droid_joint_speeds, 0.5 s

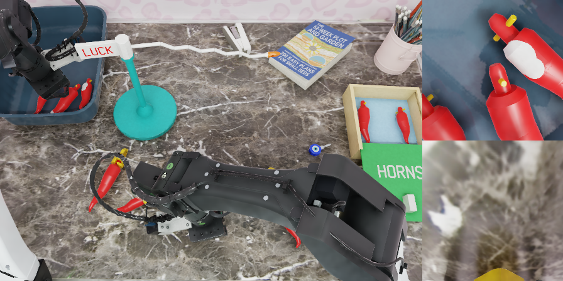R joints 64 122 87 -66 9 -36, 170 1 16, 4 -23 -97, 98 20 0, 46. L joints 9 125 103 -54 4 58, 476 375 63, 24 -3 -97, -73 -67 -16, 48. Camera -2 3 716, 46 1 -89, 1 -100 0

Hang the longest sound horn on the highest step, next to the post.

[-0.05, -0.16, 0.19, -0.40, -0.05, 0.18, 0.49, 0.00, 0.01, 0.54, -0.56, 0.00, 0.00, 0.46]
